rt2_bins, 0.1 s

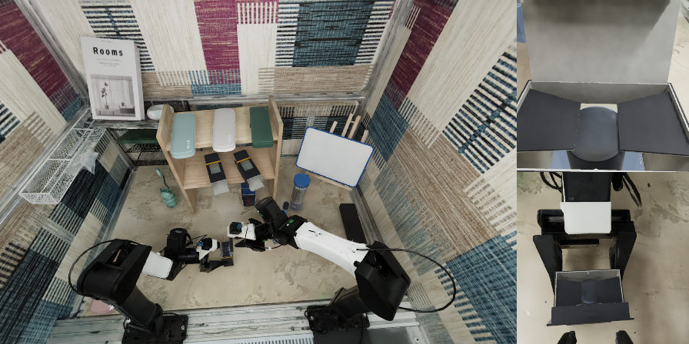R 224 24 157, 2 80 -59, 100 3 7, 23. L 219 85 57, 9 -96 -27, -100 -9 1, 61. Camera -83 -31 900, 64 -4 -77, -6 -100 0

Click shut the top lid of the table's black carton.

0 128 128 126 127 129 128 193 128 128 128 128 128 128 92
